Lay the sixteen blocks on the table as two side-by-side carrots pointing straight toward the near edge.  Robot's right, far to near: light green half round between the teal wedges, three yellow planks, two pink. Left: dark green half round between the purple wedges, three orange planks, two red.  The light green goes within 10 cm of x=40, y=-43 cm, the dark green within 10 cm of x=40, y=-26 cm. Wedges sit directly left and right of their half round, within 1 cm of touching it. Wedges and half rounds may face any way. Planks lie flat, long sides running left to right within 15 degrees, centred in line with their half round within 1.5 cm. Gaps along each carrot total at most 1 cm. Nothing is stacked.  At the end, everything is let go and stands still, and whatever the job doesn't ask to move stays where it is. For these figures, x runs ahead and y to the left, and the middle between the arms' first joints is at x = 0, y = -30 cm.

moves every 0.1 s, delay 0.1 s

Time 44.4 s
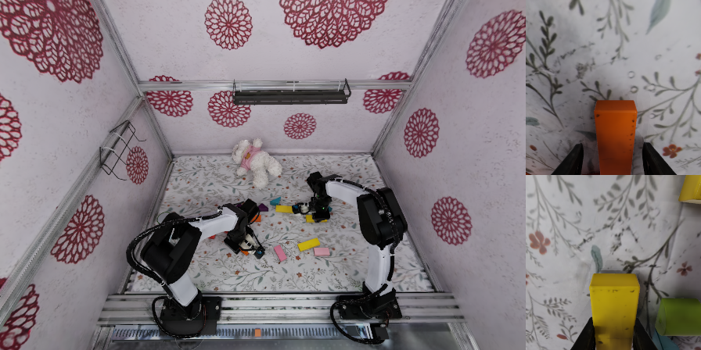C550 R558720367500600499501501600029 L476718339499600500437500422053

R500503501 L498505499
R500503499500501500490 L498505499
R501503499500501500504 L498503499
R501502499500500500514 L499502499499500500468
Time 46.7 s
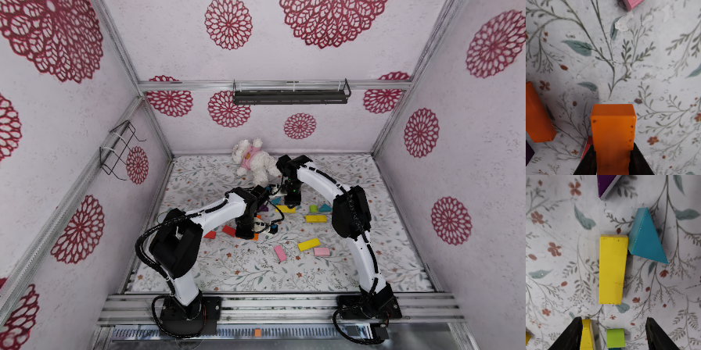C550 R527707380497600503506497600054 L483705344498600497490497401028

R504496495498504498500 L506494504502491499500
R504495497499502499500 L505494504502496499500
R503495499 L505493504502498498500
R502495500 L504493505
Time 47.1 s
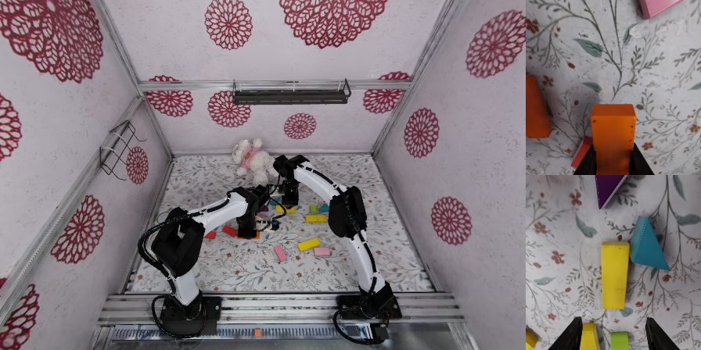C550 R526707379498600501509499600054 L483705345498600497500497400028

R502495500 L504494504
R501495501 L503495503
R500495502 L502497501
R500496503 L501498500
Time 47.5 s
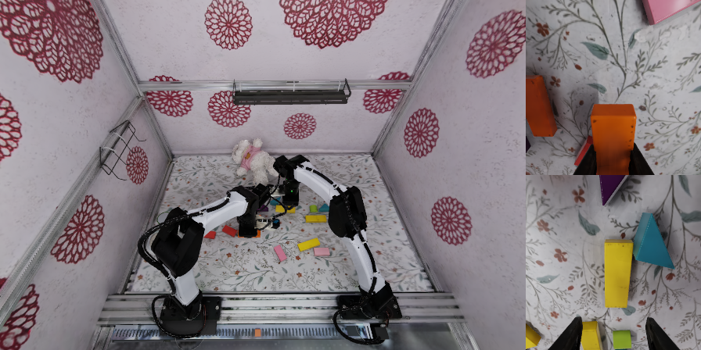C550 R527707378499600500509500600054 L484704346499600498501498400028

R500496503 L501498500
R500497502
R501498502
R501498501
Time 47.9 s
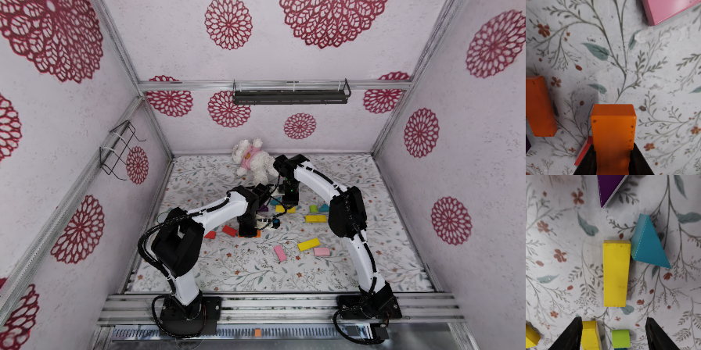C550 R526706379499600501509499600054 L484704346499600498501498400028

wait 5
R501512502500501499500 L501512501500499500500
R501525502 L502525502
R501536502 L501538501
R501544501 L499548499
R499537504 L499546499498498502500
R497532505500500500500 L501538501
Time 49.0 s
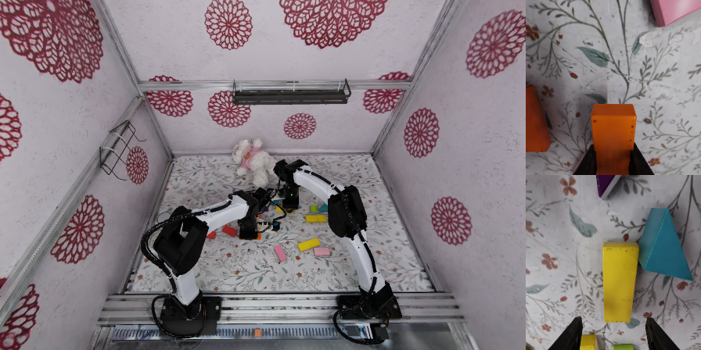C550 R528714378500600500509500600054 L485712346500600499501499400028

R497523505 L501525502
R499520502 L500518500
R500519499 L497515498
R501518498 L496514496
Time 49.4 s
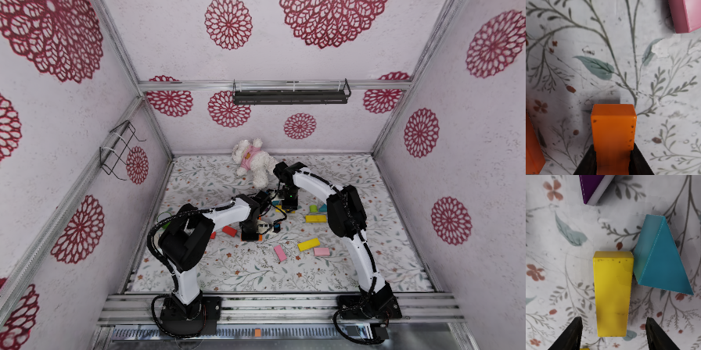C550 R527716380499600503509498600054 L486716347501600500501500400028

R501518498497500498500 L495514495497499502500
R501518498497500498500 L495514495497499503500
R501516497498500498500 L495512496498499502500
R501510498 L497508498
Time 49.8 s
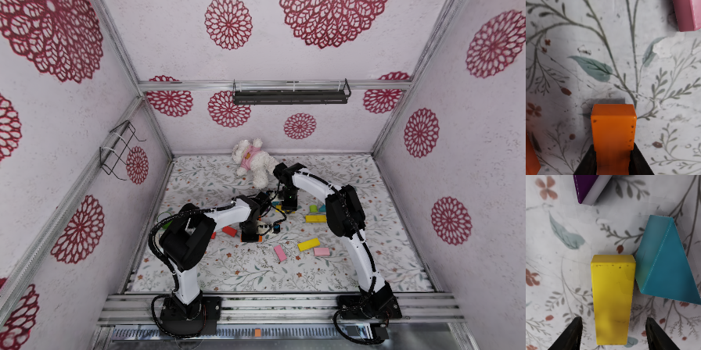C550 R527719380499600501509499600054 L485718346500600499502499400028

R500504499500500500468 L498503499500500501514
R499501500500500500468 L500500501500500500514
R499500499500500500483 L500500501500500500510
R500500499500500500494
